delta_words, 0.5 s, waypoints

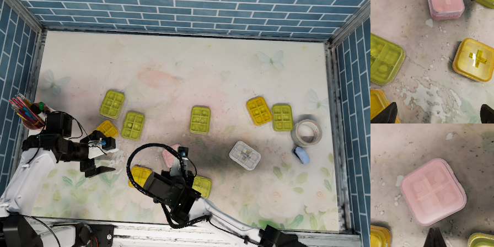R -36 902 52, -11 86 50, 97 19 -12, 1. L -246 867 96, 63 78 -1, 16 -14 -98, 87. Camera 948, 0 97 23, 100 0 0

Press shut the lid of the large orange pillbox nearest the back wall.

R right 50 up 40 away 51 tipnear 1 ccw 11 tipright 5 open 63 L left 33 up 1 away 47 tipaway 1 ccw 17 tipleft 8 open 1
